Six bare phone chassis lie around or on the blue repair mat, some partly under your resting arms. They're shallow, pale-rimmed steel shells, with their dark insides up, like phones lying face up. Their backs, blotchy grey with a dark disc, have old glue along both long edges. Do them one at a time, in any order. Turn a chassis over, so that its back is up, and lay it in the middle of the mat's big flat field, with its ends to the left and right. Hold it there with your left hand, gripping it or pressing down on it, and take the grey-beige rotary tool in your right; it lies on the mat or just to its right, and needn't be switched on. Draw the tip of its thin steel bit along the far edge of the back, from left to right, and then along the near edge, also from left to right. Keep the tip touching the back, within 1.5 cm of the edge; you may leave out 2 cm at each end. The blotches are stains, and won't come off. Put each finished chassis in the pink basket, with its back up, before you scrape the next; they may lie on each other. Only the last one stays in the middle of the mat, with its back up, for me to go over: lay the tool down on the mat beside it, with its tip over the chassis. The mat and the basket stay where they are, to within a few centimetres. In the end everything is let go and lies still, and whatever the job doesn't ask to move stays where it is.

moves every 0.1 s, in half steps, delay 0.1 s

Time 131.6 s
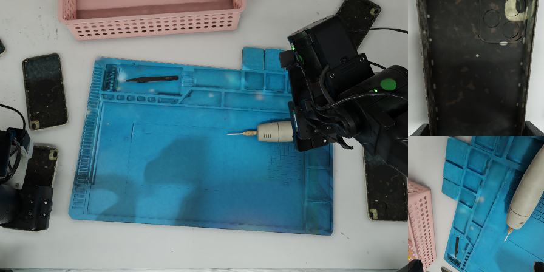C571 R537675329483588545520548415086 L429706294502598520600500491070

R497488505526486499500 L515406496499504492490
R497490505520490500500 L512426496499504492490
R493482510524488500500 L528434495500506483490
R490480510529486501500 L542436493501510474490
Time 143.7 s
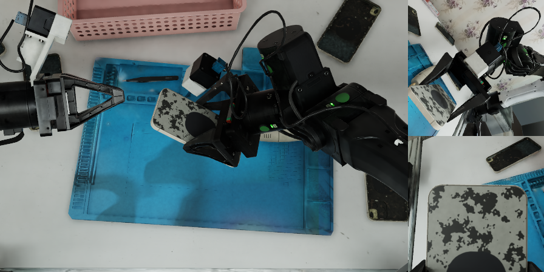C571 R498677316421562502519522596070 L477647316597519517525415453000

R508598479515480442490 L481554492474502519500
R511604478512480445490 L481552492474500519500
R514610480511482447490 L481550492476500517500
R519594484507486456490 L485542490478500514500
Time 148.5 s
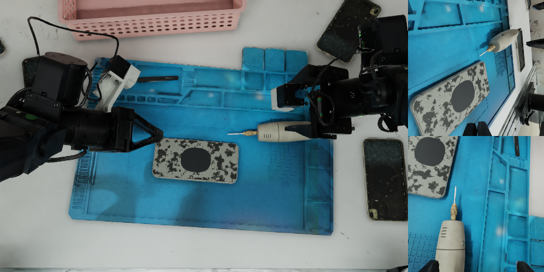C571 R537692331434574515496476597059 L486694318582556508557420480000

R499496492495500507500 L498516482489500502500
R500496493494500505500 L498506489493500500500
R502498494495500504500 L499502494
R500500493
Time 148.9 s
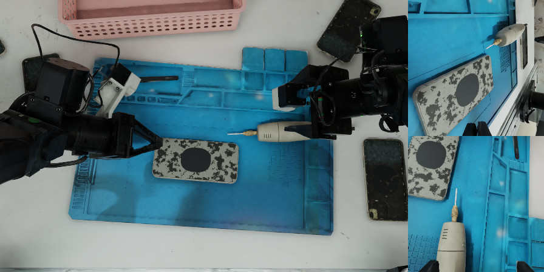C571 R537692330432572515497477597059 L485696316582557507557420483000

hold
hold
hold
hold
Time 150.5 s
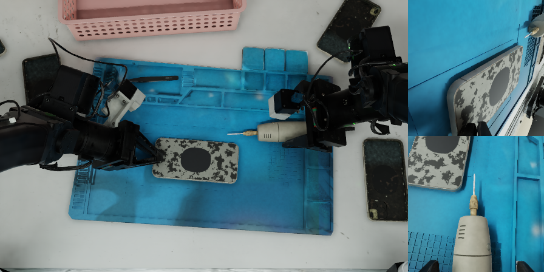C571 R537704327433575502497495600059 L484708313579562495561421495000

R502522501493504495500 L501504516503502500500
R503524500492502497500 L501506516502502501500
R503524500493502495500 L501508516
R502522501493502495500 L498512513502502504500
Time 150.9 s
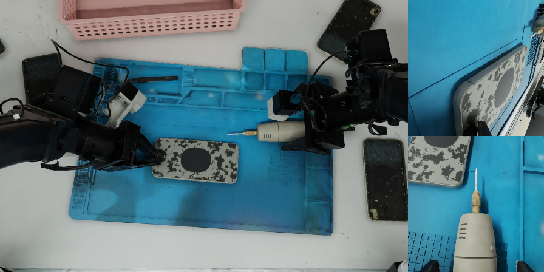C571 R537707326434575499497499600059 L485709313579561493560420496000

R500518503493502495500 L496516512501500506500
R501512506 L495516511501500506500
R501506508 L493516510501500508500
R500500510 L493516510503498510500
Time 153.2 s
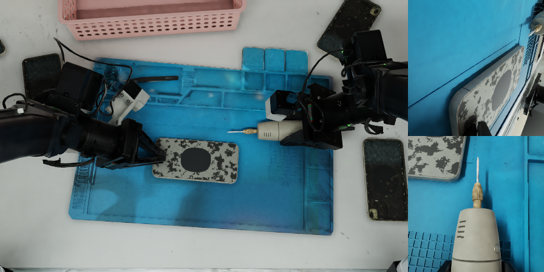C571 R537710326435576497498502600035 L486709314581559491558419496000

R483404500503504490490 L493514507501496508500
R466378500505508479490 L493514507501496508500
R447396494504514466490 L493514507501496508500
R444430489500522458490 L493514507501496508500
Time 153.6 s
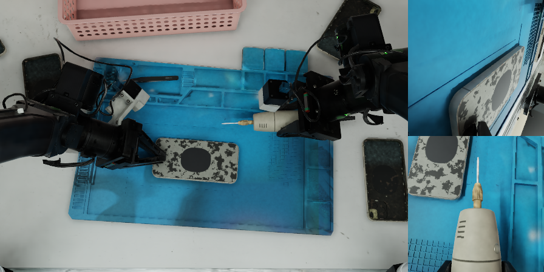C571 R531695327441581501498497600035 L486709314581559491558419496000

R449464488498530452490 L493514507501496508500
R455476495498534447490 L493514507501496508500
R450472504504534446490 L493514507501496508500
R445472512507532449490 L493514507501496508500
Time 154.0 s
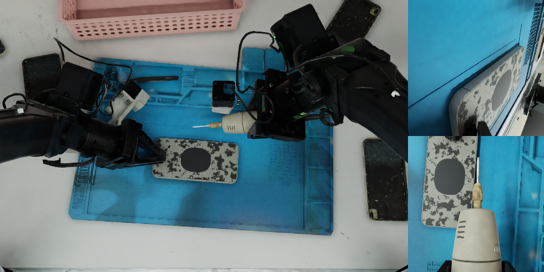C571 R519689324461592504504497600035 L486709314581559491558419496000

R467490511505528459490 L493514507501496508500
R471506509502520470490 L493514507501496508500
R473512507501512478490 L493514507501496508500
R461510514502506484490 L493514507501496508500
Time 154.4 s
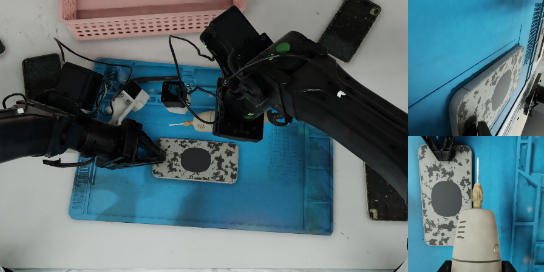C571 R510689324478597507510495599035 L486709314581559491558419496000

R454506509504500488490 L493514507501496508500
R463500508505498493490 L493514507501496508500
R474498509503498495490 L493514507501496508500
R480498510 L493514507501496508500
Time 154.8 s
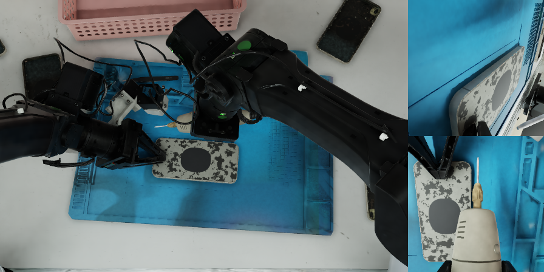C571 R503691324482598506507495600035 L486709314581559491558419496000

R479498512504500498490 L493514507501496508500
R479500509504498498490 L493514507501496508500
R480500508 L493514507501496508500
R481498509504498498490 L493514507501496508500
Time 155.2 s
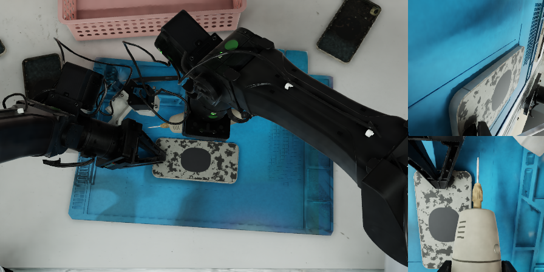C571 R500692324482598506506495600035 L486709314581559491558419496000

R481498509 L493514507501496508500
R485496511506498499490 L493514507501496508500
R490496510 L493514507501496508500
R496494509 L493514507501496508500
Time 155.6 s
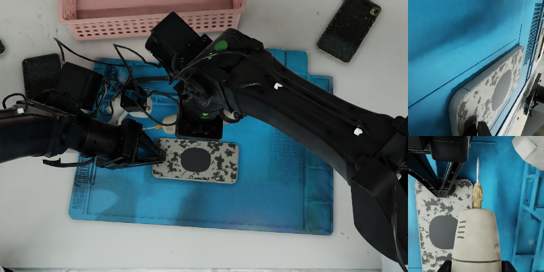C571 R498693324483598506504495600035 L486709314581559491558419496000

R496494509 L493514507501496508500
R496494509 L493514507501496508500
R496494509 L493514507501496508500
R496494509 L493514507501496508500
R497496508 L493514507501496508500
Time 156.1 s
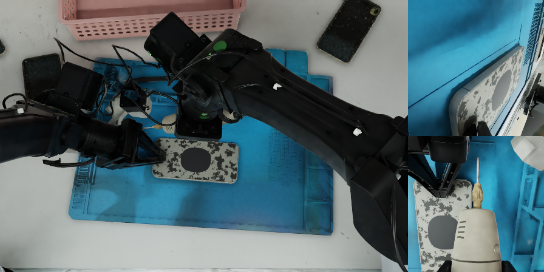C571 R497692325483598507504494600035 L486709314581559491558419496000

R497498505 L493514507501496508500
L493514507501496508500
L493514507501496508500
L493514507501496508500
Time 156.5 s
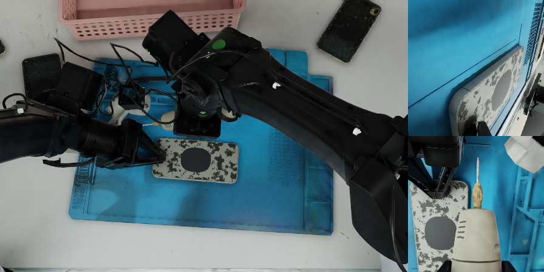C571 R497692325483598508504493600035 L486709314581559491558419496000

L493514507501496508500
R521514488495502497490 L493514507501496508500
R539528476490502490490 L493514507501496508500
R544532473490504490490 L493514507501496508500
R540524475491502491490 L493514507501496508500
R525506486495502497490 L493514507501496508500
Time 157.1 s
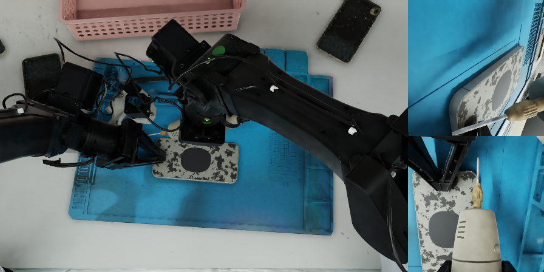C571 R501697322488599503504497600035 L486709314581559491558419496000

R516492494 L493514507501496508500
R514490498 L493514507501496508500
R513490495 L493514507501496508500
R514490498 L493514507501496508500
R512490496 L493514507501496508500
R512490496 L493514507501496508500
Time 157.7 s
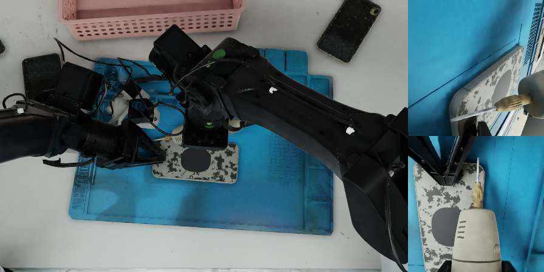C571 R501698321488599503504498600035 L486709314581559491558419496000

R510490497 L493514507501496508500
R509500494498500499490 L493514507501496508500
R510512490495500497490 L493514507501496508500
R515522489492502494490 L493514507501496508500
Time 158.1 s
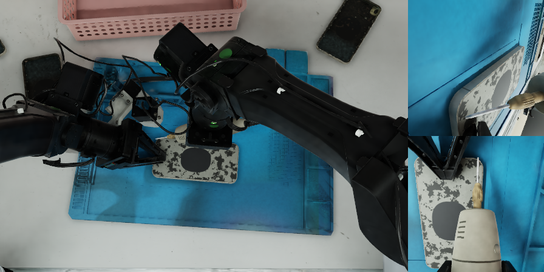C571 R503697321488599503505498600035 L486709314581559491558419496000

R520526492493502493490 L493514507501496508500
R527522493493504493490 L493514507501496508500
R534518490493506493490 L493514507501496508500
R545518488493508493490 L493514507501496508500
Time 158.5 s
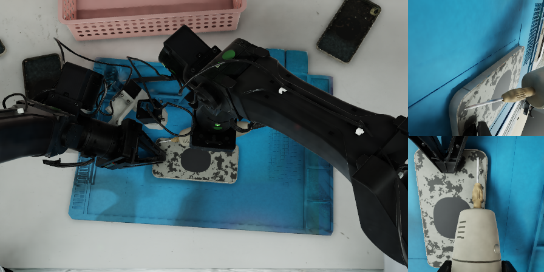C571 R505698320488599501507500600035 L486709314581559491558419496000

R555516485493508490490 L493514507501496508500
R556514486493508490490 L493514507501496508500
R554510487494508491490 L493514507501496508500
R555508485494508491490 L493514507501496508500
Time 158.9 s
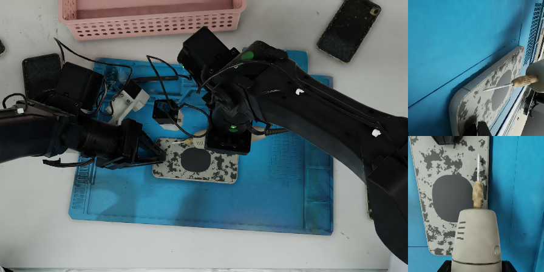C571 R511699319489599499511502599035 L486709314581559491559419496000

R555508485495508489490 L493514507501496508500
R552508486494508491490 L493514507501496508500
R549508486494508491490 L493514507501496508500
R550508484494508491490 L493514507501496508500
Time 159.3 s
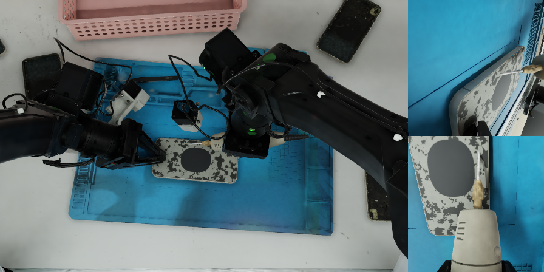C571 R520699318491600498516503599035 L486709314581559491559419496000

R552508483494508491490 L493514507501496508500
R552508483494510491490 L493514507501496508500
R552508483495510494490 L491514506501496508500
R552508483495510494490 L493514507501496508500
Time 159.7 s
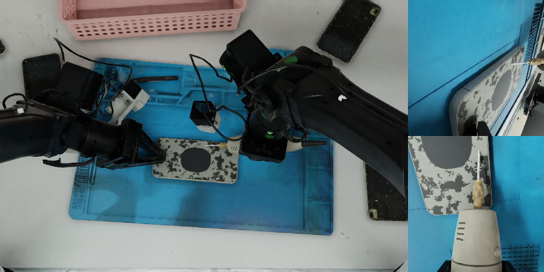C571 R527699316493600497522504598035 L486709314581559491559419496000

R550508482495510494490 L493514507501496508500
R548506485495510494490 L493514507501496508500
R546506484495510494490 L493514507501496508500
R539486483503508500490 L493514507501496508500
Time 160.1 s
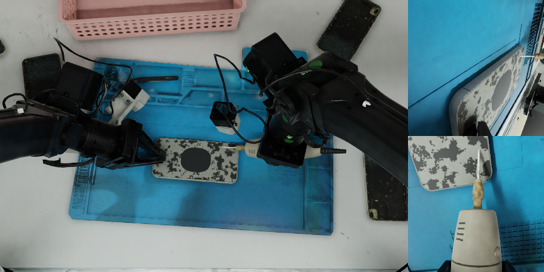C571 R534699314493600497528505596035 L486709314581559491559419496000

R531466480510504503490 L493514507501496508500
R489464475512492501490 L493514507501496508500
R452476471507482497490 L493514507501496508500
R434496468500478493490 L493514507501496508500
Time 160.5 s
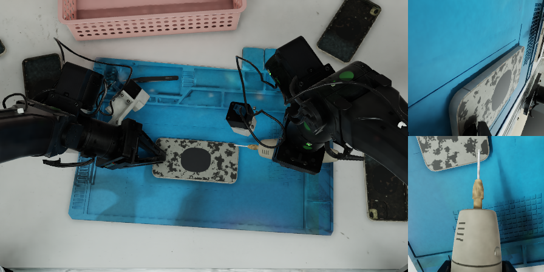C571 R535693311491600503526499596035 L486709314581559491559419496000

R422498469500476490490 L493514507501496508500
R421496476500480490490 L493514507501496508500
R423498477500480490490 L493514507501496508500
R421502483500482490490 L493514507501496508500
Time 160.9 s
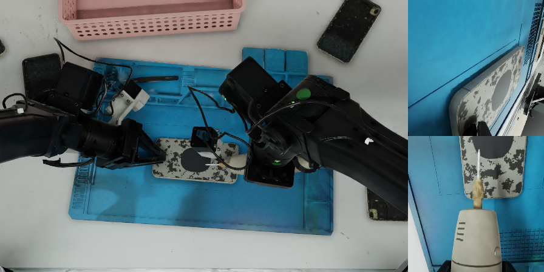C571 R524692306492600503513498599035 L486709314581559491559419496000

R419506486500484490490 L493514507501496508500
R421508490500484490490 L493514507501496508500
R422514499500488493490 L493514507501496508500
R432516506502490494490 L493514507501496508500
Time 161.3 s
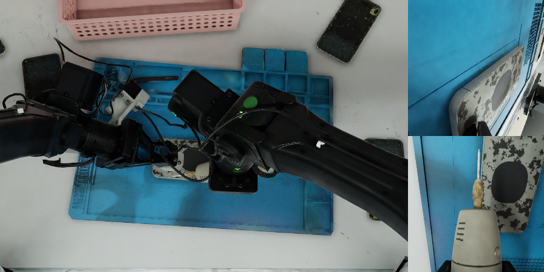C571 R509691303494600503501497600035 L486709314581559491559419496000

R441518510502494494490 L493514507501496508500
R450518508501494496490 L493514507501496508500
R458516504501496496490 L493514507501496508500
R463516503501496496490 L493514507501496508500
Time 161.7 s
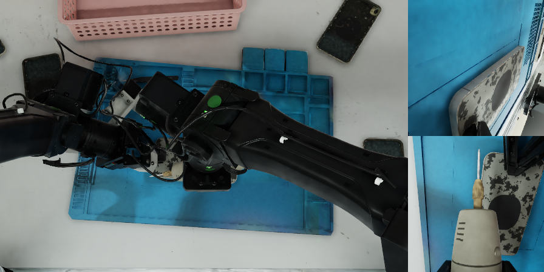C571 R501692305493600504497496600035 L486709314581559491559419496000

R467516501499496494490 L493514507501496508500
R470518504499496494490 L493514507501496508500
R473518503499496494490 L493514507501496508500
R474518501499496494490 L493514507501496508500
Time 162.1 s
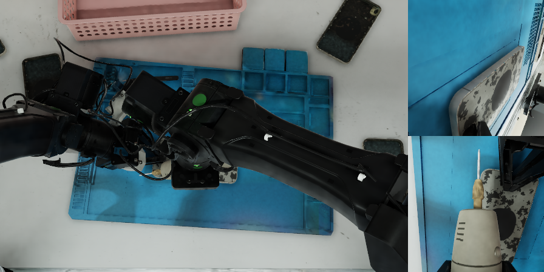C571 R497692305493600504496496600035 L486709314581559491559419496000

R473518500499496494490 L493514507501496508500
R476518500 L493514507501496508500
R481518499 L493514507501496508500
R488518499 L493514507501496508500
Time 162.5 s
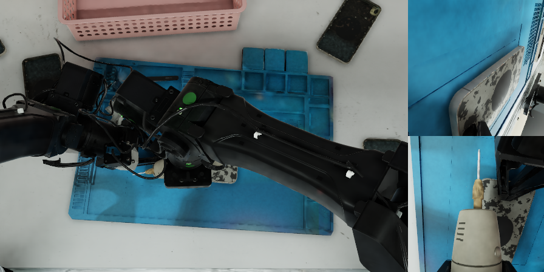C571 R495692306493600504495496600035 L486709314581559491559419496000

R490516497 L493514507501496508500
R490516497 L493514507501496508500
R490516497 L493514507501496508500
R491516499 L493514507501496508500
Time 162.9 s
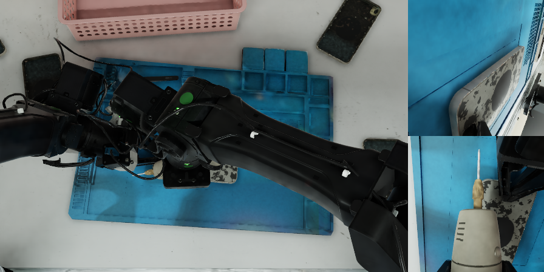C571 R494693305494600503494496600035 L486709314581559491559419496000

R496510499 L493514507501496508500
L493514507501496508500
L493514507501496508500
L493514507501496508500
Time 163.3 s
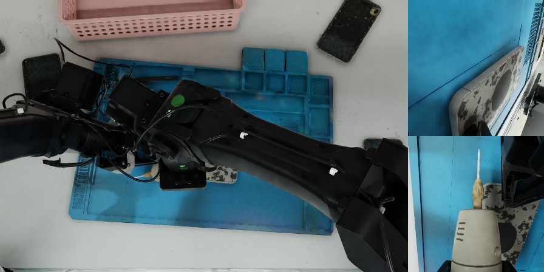C571 R494694305496600503494497600035 L486709314581559491559419496000

L493514507501496508500
L493514507501496508500
R526506509497506498490 L493514507501496508500
R553514518495512494490 L493514507501496508500
R557516516495514494490 L493514507501496508500
R555512512495512494490 L493514507501496508500
R533498506498506499490 L493514507501496508500
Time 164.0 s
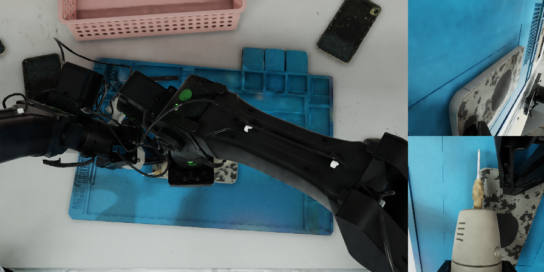C571 R500698307500600501499499600035 L486709314581559491559419496000

R516492502 L493514507501496508500
R513490499 L493514507501496508500
R513490499 L493514507501496508500
R513490499 L493514507501496508500
R513490499 L493514507501496508500
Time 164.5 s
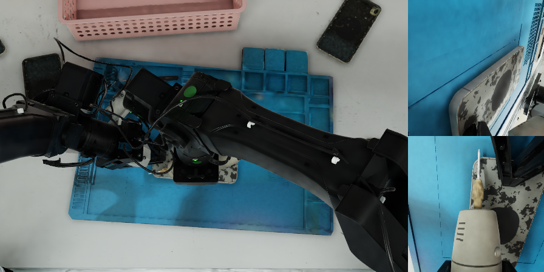C571 R500698307500600500500500600035 L486709314581559491559419496000

R510490503 L493514507501496508500
R505492503 L493514507501496508500
R509504501498502499490 L493514507501496508500
R512514496496502495490 L493514507501496508500
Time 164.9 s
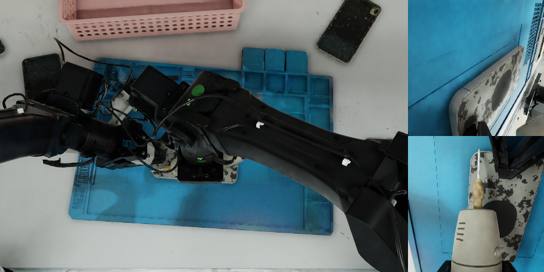C571 R502697308499600501501499600035 L486709314581559491559419496000

R518520496495502494490 L493514507501496508500
R521524498495502494490 L493514507501496508500
R528520495495504494490 L493514507501496508500
R537518492494504491490 L491514506501496508500
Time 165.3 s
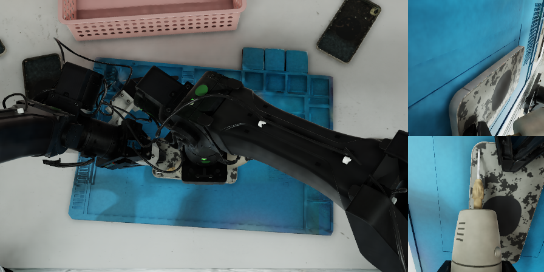C571 R503698307499600499502501600035 L486709314581559491559419496000

R550516489494506488490 L493514507501496508500
R558514487493506485490 L493514507501496508500
R563512484493506485490 L493514507501496508500
R563512484493506485490 L491514506501496508500
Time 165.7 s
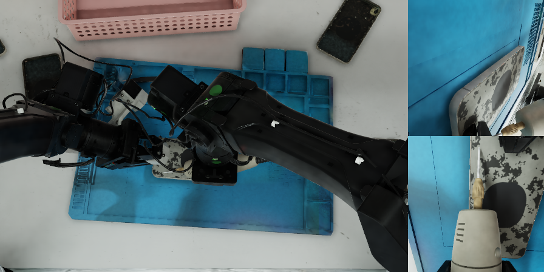C571 R508699307499600498505502600035 L486709314581559491559419496000

R562510482493506485490 L493514507501496508500
R560508484493508485490 L493514507501496508500
R559508483494508488490 L493514507501496508500
R560506481494508488490 L493514507501496508500
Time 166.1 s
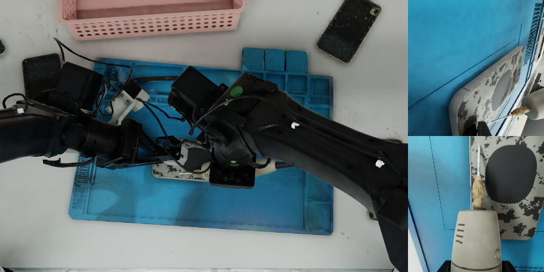C571 R516699305502600496510503599035 L486709314581559491559419496000

R560506481494508488490 L491514506501496508500
R557506482494508488490 L493514507501496508500
R556506481493508490490 L491514506501496508500
R556506481493508490490 L493514507501496508500
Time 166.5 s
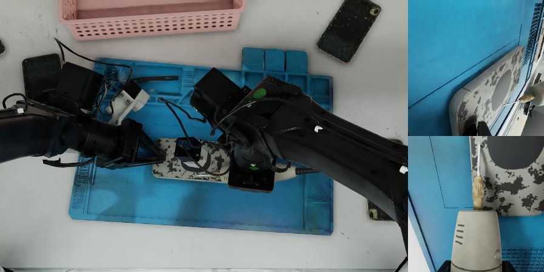C571 R523699304503600495514504599035 L486709314581559491559419496000

R556506481494508491490 L493514507501496508500
R556506481494508491490 L493514507501496508500
R554506479494508491490 L493514507501496508500
R553506481494510491490 L491514506501496508500
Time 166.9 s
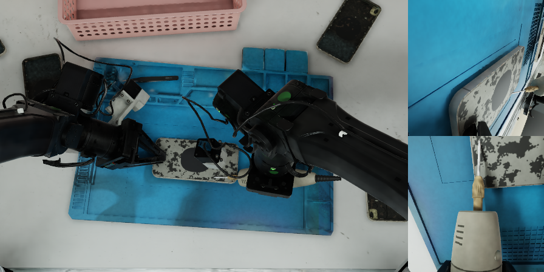C571 R531699302504600494520505598035 L486709314581559491559419496000

R544486480501506498490 L493514507501496508500
R537466479509504504490 L493514507501496508500
R525476510515506520490 L491514506501496508500
R514498542514508532490 L493514507501496508500
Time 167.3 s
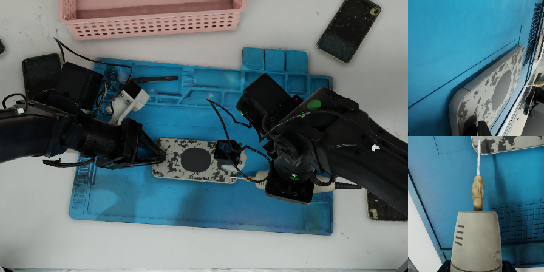C571 R537695300500600500524500597035 L486709314581559491559419496000

R507526569510508541490 L491514506501496508500
R492536580512504548490 L493514507501496508500
R479538578516498550490 L493514507501496508500
R470538570516496546490 L493514507501496508500
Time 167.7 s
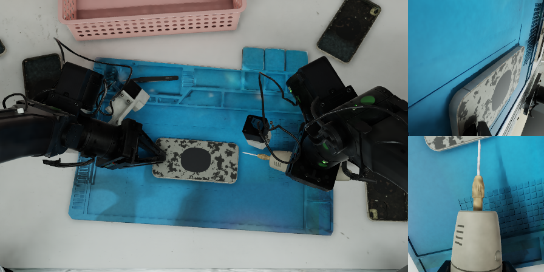C571 R542699310481598506535501594035 L486709314581559491559419496000

R468538558514494539490 L493514507501496508500
R468532548511492533490 L491514506501496508500
R473528542510492527490 L491514506501496508500
R476524534508494523490 L493514507501496508500
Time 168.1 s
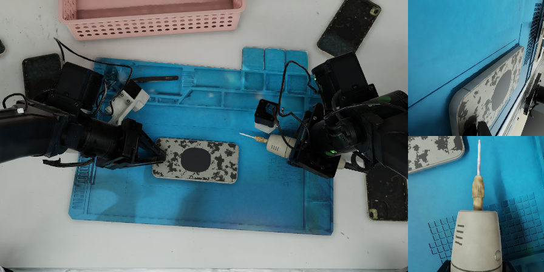C571 R541704317467594512536501593035 L486709314581559491559419496000

R479524527506494519490 L493514507501496508500
R482524519504496515490 L493514507501496508500
R483524517502496514490 L491514506501496508500
R486522517502496514490 L493514507501496508500
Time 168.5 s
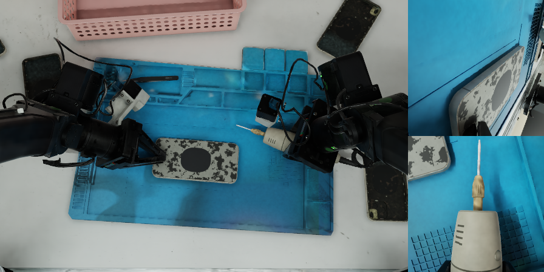C571 R540707320462591514536500593035 L486709314581559491559419496000

R486524517502496514490 L493514507501496508500
R486520512502496511490 L491514506501496508500
R487516508500494510490 L491514506501496508500
R487510505500494507490 L493514507501496508500
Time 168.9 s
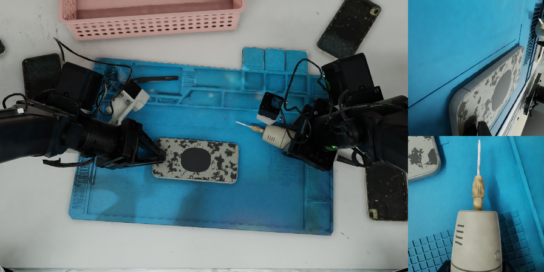C571 R540708322459590516536500593035 L486709314581559491559419496000

R488510504498494506490 L493514507501496508500
R487510501498496506490 L493514507501496508500
R489510502498496506490 L493514507501496508500
R489508502499496504490 L493514507501496508500
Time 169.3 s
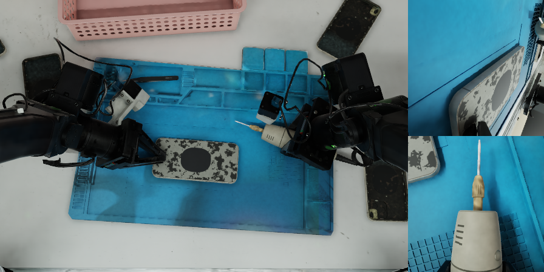C571 R539709322457589515536501593035 L486709314581559491559419496000

R493504500 L491514506501496508500
R496502499 L493514507501496508500
R497500500 L491514506501496508500
L493514507501496508500
